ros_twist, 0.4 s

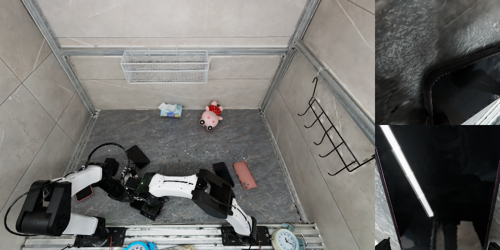R 112 79 26, -5 1 -100, 92 -40 -5, 80. L 147 207 18, -21 -49 -84, -31 -79 54, 12. Camera -117 -57 888, 64 -1 -77, -1 -100 0

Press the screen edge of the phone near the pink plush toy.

right_twist: {linear: {x: 0.000, y: 0.000, z: 0.000}, angular: {x: 0.00, y: 0.00, z: 0.00}}
right_gripper: {position: 0.080}
left_twist: {linear: {x: -0.030, y: -0.001, z: -0.017}, angular: {x: 0.02, y: 0.12, z: -0.04}}
left_gripper: {position: 0.013}
